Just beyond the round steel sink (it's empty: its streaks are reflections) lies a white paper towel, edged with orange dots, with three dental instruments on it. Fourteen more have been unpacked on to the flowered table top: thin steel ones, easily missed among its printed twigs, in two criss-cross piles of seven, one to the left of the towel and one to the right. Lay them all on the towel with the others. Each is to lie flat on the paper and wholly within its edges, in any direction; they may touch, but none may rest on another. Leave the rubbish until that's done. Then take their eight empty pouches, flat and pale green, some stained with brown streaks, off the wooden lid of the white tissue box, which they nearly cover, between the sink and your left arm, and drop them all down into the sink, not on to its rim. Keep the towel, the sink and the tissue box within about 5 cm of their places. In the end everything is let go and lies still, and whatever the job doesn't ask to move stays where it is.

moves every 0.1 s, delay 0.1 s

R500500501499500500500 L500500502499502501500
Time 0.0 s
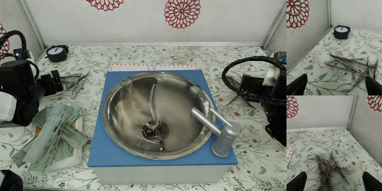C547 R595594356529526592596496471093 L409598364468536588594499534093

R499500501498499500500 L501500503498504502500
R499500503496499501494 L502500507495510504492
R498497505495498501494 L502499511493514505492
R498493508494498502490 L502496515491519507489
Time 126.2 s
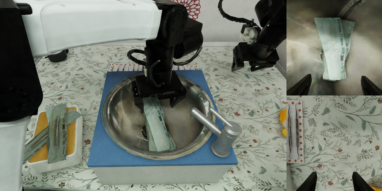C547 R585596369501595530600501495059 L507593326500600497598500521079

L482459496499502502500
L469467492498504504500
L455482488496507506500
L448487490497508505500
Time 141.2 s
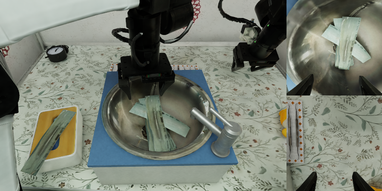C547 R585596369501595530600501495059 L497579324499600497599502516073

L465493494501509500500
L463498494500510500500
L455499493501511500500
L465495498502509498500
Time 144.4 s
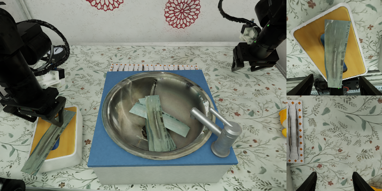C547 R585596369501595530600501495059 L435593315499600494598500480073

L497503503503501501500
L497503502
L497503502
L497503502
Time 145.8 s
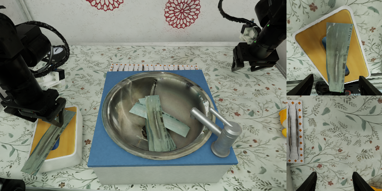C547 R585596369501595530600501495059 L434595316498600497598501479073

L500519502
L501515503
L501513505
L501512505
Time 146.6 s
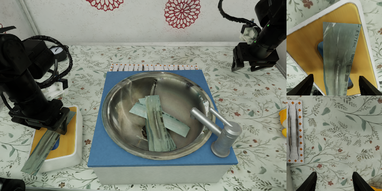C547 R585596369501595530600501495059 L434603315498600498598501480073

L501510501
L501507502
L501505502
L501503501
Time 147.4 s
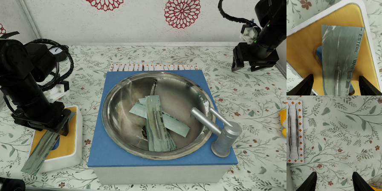C547 R585596369501595530600501495059 L434606316498600498598501480073

hold
hold
hold
hold
L500500500500500500460
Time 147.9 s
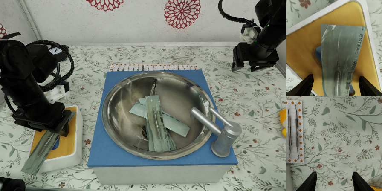C547 R585596369501595530600501495059 L434606316498600497598501480073

L500501500500500500460
L500501500500500500460
L500501500500500500460
L500501500500500500460
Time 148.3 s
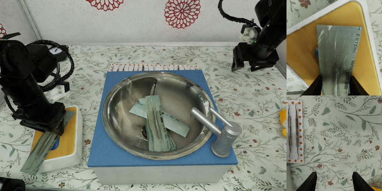C547 R585596369501595530600501495059 L434606316498600497598501480043

L500501500500500500460
L500492500500500500505
L500484500
L501465501
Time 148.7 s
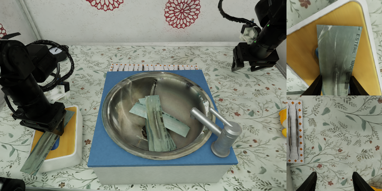C547 R585596369501595530600501495059 L434606316498600497598501480043

L501447502
L506432502501499499500
L510428496500498500500
L523438493497495500500
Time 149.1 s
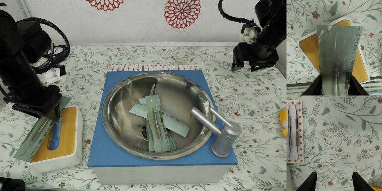C547 R585596369501595530600501495059 L435591320499600501598502480043

L536451492495492500500
L542471493493489500500
L542482496495487500500
L541486498497485500500
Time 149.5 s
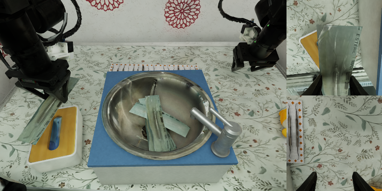C547 R585596369501595530600501495059 L447577320498600500598502480043

L531488500498487500500
L532489502499486499500
L535491503500487499500
L543492504500487499500
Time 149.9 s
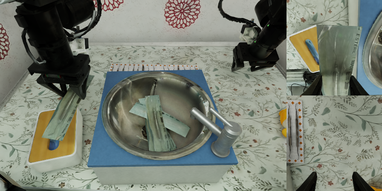C547 R585596369501595530600501495059 L458575321497600498599502489043

L535492504500489499500
L534493504500488499500
L536493504500488499500
L543494505500489498500
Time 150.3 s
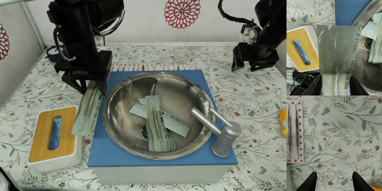C547 R585596369501595530600501495059 L470575323498600498600502497043

L535495503500490499500
L534496503500489498500
L536496503500489498500
L543497505501489498500
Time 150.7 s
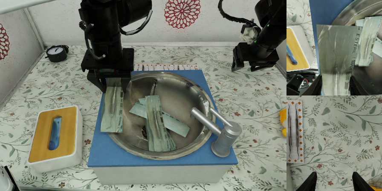C547 R585596369501595530600501495059 L482575325499600498600501504043

L534498502500491498500
L533502501499491499500
L534504502499490499500
L541507504500490499500
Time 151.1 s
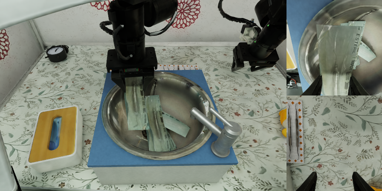C547 R585596369501595530600501495059 L494576326500600499599500510043

L535519501498492500500
L527528500498492501500
L517525500498493501500
L512529500499495500500
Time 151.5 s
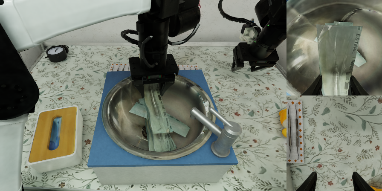C547 R585596369501595530600501495059 L504583327499600498599501516043

L508530499499497500500
L507529498
L508523500
L509518500501498497500
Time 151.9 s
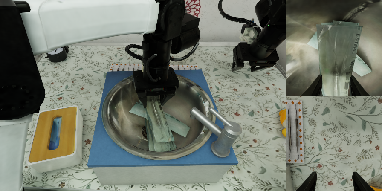C547 R585596369501595530600501495059 L505593327497600496598504518043

L508512499
L507509499
L506507498
L505508497
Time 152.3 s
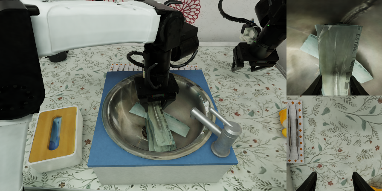C547 R585596369501595530600501495059 L506598328498600497598502519043

L504507497
L505506497
L504507496
L503507497
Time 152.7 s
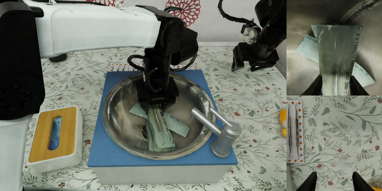C547 R585596369501595530600501495059 L506600328498600497598502519043

L503504498
L503502498
L503501498
L502501497
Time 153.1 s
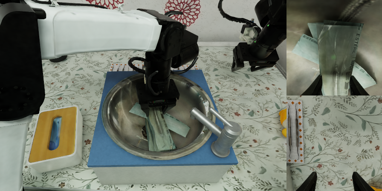C547 R585596369501595530600501495059 L506602327498600497598502519043

L502501497
L502501497
L501501498
hold
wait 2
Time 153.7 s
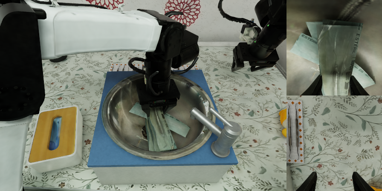C547 R585596369501595530600501495059 L507602327499600497598501520043

hold
hold
hold
L499498500500500501524
L499496500500500501524
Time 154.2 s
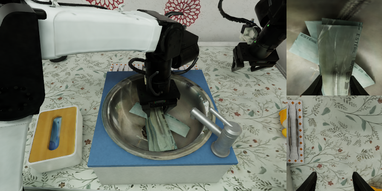C547 R585596369501595530600501495059 L507602327500600497598501520047

L499489500500500501515
L499481500
L500462501
L499447501
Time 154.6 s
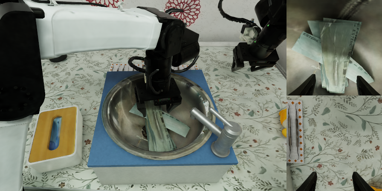C547 R585596369501595530600501495059 L507599327500600497598501520065

L491438500502500499500
L482437498502500499500
L467451498501501501500
L458455504502501499500
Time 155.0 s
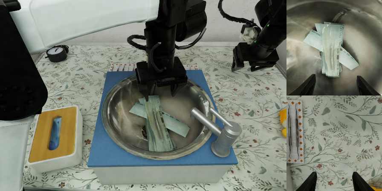C547 R585596369501595530600501495059 L508584328503600499598497520065

L458464505503501499500
L457473506502502499500
L456482505501504501500
L453488507500504502500
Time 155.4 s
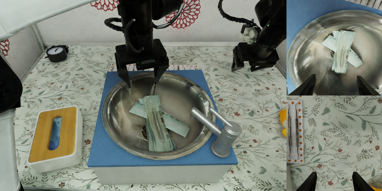C547 R585596369501595530600501495059 L496575332504600501597496523065

L463488506501504501500
L463488506502504500500
L461488506502505500500
L455489508502504500500
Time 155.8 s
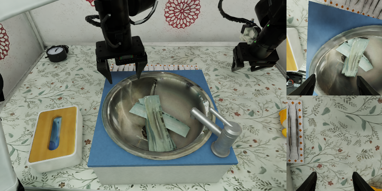C547 R585596369501595530600501495059 L484575335501600499597499523065

L464489508502504500500
L468490507503505500500
L471491505502506500500
L471491505502505500500
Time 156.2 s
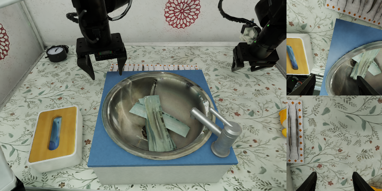C547 R585596369501595530600501495059 L473575339500600497597500523065

L472489506503504500500
L477490503503504500500
L485490500503504500500
L487490500503504500500
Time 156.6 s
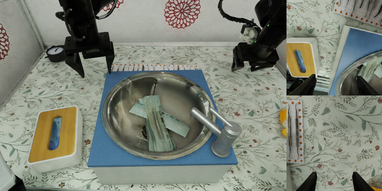C547 R585596369501595530600501495059 L466575341500600497597501523065

L487490501503503500500
L486490501503503500500
L485490501503502500500
L486490500503503500500
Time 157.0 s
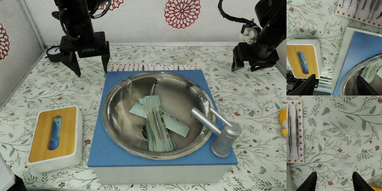C547 R585596369501595530600501495059 L463575343500600497598501522065

L486490500503503500500
L489490499503503500500
L492490498503502500500
L494490498503502500500
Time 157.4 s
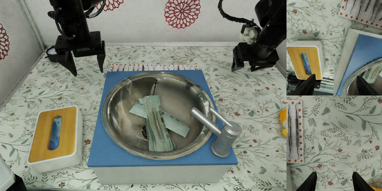C547 R585596369501595530600501495059 L460575343500600496598501521065

L495489498503502500500
L495489498503502500500
L495489498503502500500
L495490498503501500500
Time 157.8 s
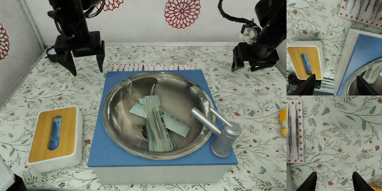C547 R585596369501595530600501495059 L460575343500600497598500521065

L497493499
L498497500
hold
hold
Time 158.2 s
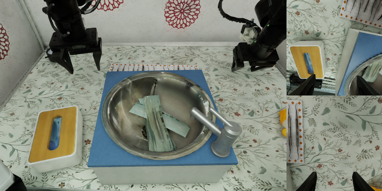C547 R585596369501595530600501495059 L459573342500600499598500520065

hold
hold
hold
hold
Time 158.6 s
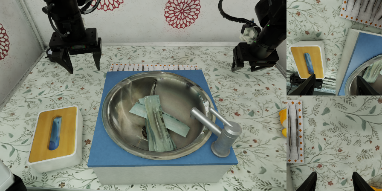C547 R585596369501595530600501495059 L459573343500600499598500520065

hold
hold
hold
hold
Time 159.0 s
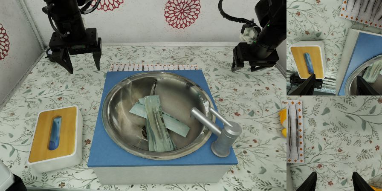C547 R585596369501595530600501495059 L459573343500600499598500520065

hold
hold
hold
hold
